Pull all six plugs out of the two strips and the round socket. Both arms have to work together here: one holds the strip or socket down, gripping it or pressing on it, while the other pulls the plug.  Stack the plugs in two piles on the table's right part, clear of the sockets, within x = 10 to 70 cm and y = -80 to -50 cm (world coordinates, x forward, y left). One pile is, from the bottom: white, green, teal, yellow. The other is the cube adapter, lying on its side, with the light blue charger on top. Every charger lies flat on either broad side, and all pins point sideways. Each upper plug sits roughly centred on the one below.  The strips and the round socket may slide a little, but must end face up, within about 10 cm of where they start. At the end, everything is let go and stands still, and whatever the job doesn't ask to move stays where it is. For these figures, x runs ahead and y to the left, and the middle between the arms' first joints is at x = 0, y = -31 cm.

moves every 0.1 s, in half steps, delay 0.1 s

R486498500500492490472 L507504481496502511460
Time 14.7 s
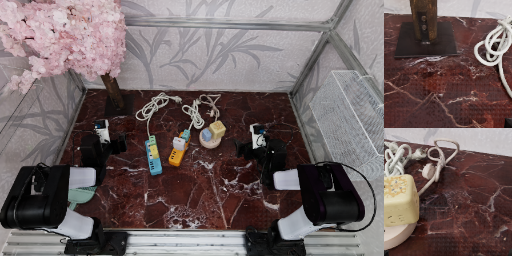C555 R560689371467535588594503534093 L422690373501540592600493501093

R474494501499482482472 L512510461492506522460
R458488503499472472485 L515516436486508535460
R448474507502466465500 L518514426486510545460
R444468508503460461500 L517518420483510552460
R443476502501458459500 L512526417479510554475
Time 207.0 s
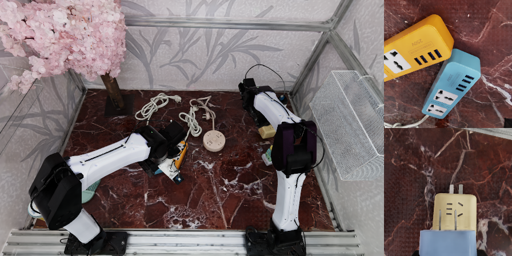C555 R585686391557579523530505405042 L474687341492595530427515434092

R521534494492510489490
R524532496492508489490
R522530498492508489490
R520526497492506489490
R518522497492506489490
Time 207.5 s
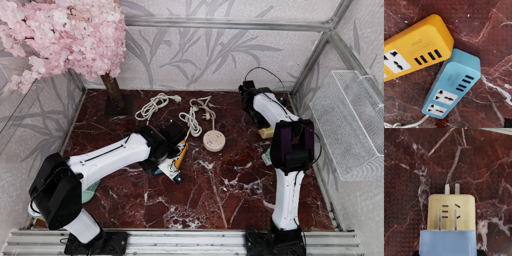C555 R587689391558579519527504404042 L474687341492595530427515434092

R515518493492504489490
R515516493494504489490
R515516493492504489490
R515516491492502489490
R513514494492502489490
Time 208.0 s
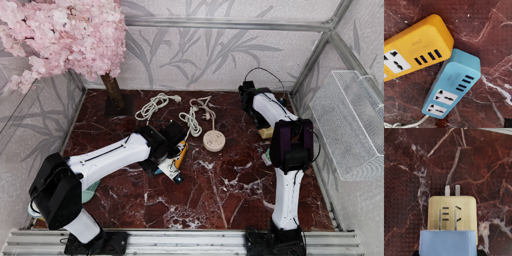C555 R587690391559578519526504403042 L474687341492595530427515434092

R509508494495502493490
R505502495497500494490
R502498498
hold
hold
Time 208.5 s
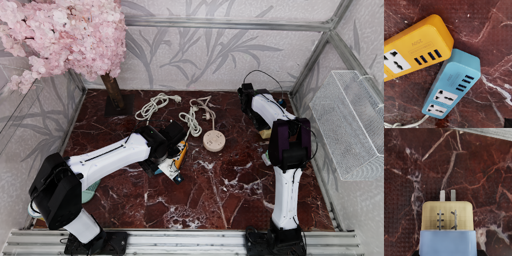C555 R589692391563576516525500403042 L474687341492595530427515434092

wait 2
R511500502
R521500506
R524500508
R522504508
R516510509
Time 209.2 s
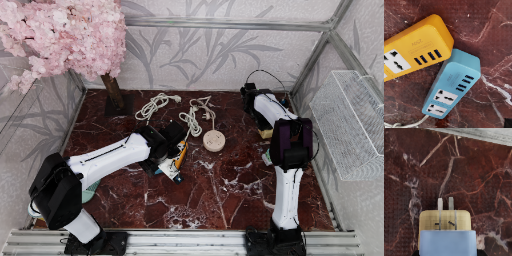C555 R592692391563576515524500403042 L474687341492595530427515434092

R510514512
R508514509
R503520506
R500526502
R498532500
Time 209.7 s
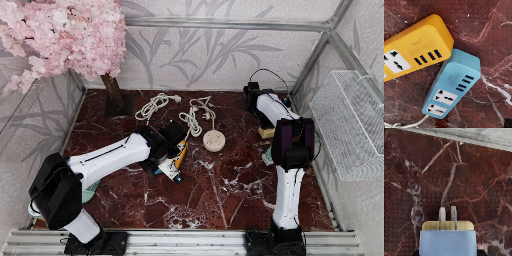C555 R594692392563576517524501403042 L474687341492595530427515434092

R500534498
R500530498
R498524500
R498520500
R498518500
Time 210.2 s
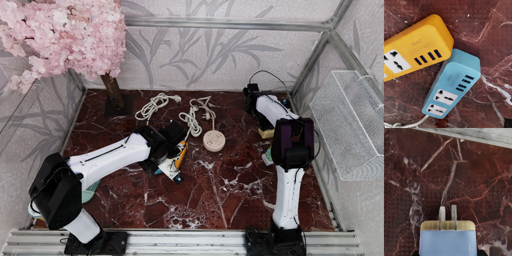C555 R594694392563576517525501403042 L474687341492595530427515434092

R498518500
R500516498
R500512498
R500506498
hold
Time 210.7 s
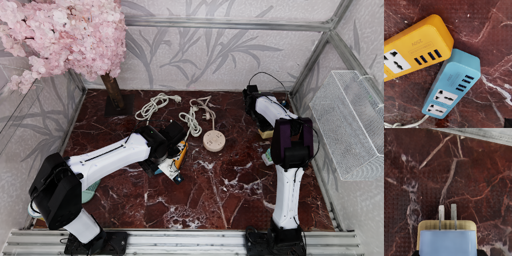C555 R594696392563576516525500403042 L474687341492595530427515434092

hold
hold
hold
R498502498500500502517
R498502498500500502517
R498502498498500502514
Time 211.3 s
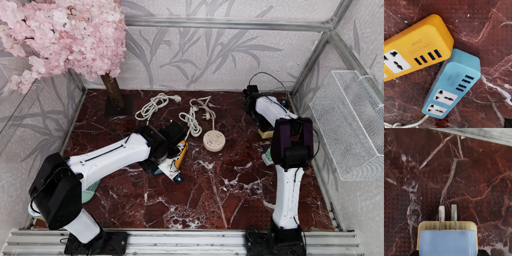C555 R594696392563576516525500403051 L474687341492595530427515434092

hold
R498496502
R499496504
R488480502
R480462499
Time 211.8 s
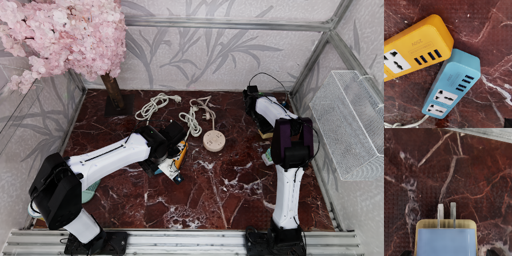C555 R594697392562576516525500403058 L474687341492595530427515434092

R473444497502500500534
R468432491502500500534
R470422489500500500518
R476410490
R486404490
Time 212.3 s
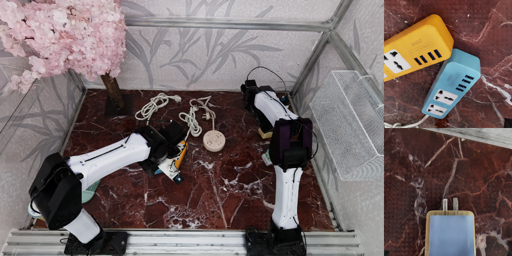C555 R590688392562577516526500403092 L474687341492595530427515434092

R491408485
R493412481
R493414481
R493442483
R493474483493500497500
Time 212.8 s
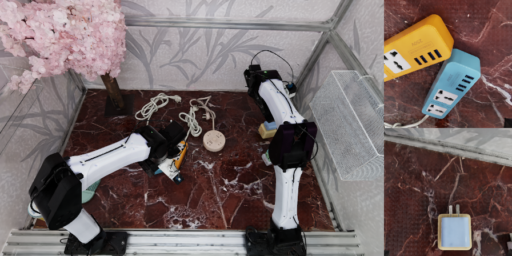C555 R590670393562576519525504403092 L474687341492595530427515434092

R493506483489500498500
R492512487491500497500
R491510493
R491506495
R493506497
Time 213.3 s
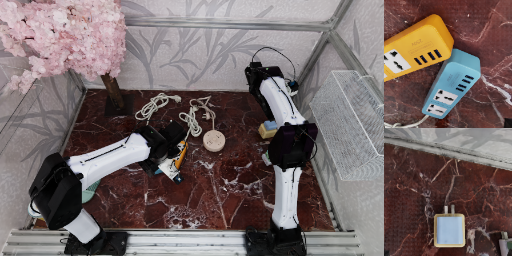C555 R590668392562577517525501403092 L474687341492595530427515434092

R496504499
hold
hold
hold
hold
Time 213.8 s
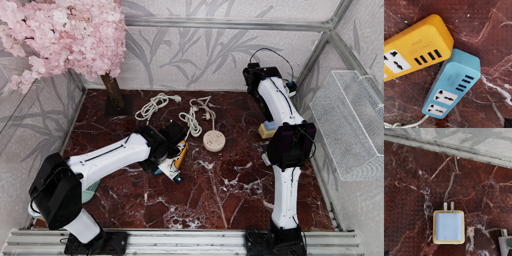C555 R589669391562577516525500403092 L474687341492595530427515434092

hold
hold
hold
hold
hold
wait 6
